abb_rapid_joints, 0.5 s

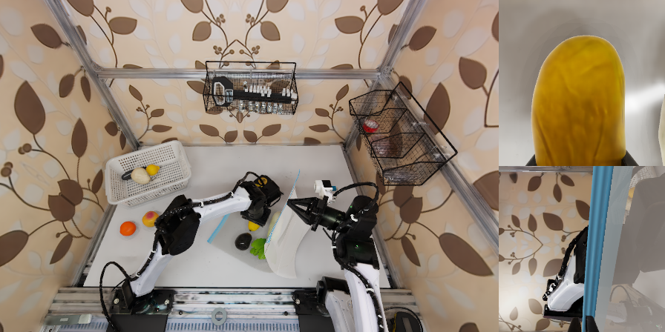R joints -9 38 33 -1 -73 84, 208 -176 314, 44 90 -3, -1 -3 -100, 3. L joints -55 133 109 -59 -5 -29, 289 -80 41, 15 -6 -99, -44 -90 -1, 44. Camera -114 -57 882, 63 1 -78, 0 -100 -1
T_ROB_R: MoveAbsJ [-8.8,38.4,33.3,-0.7,-72.6,84.2], vmax, fine, tool0;
T_ROB_R: g_MoveTo 3.3;
T_ROB_L: MoveAbsJ [-55.0,132.8,109.4,-59.4,-4.9,-29.0], vmax, fine, tool0;
T_ROB_L: g_MoveTo 44.2;

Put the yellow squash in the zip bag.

T_ROB_R: g_MoveTo 0.8;
T_ROB_L: MoveAbsJ [-55.2,132.9,109.0,-59.1,-3.5,-29.4], vmax, fine, tool0;
T_ROB_L: g_MoveTo 60.5;
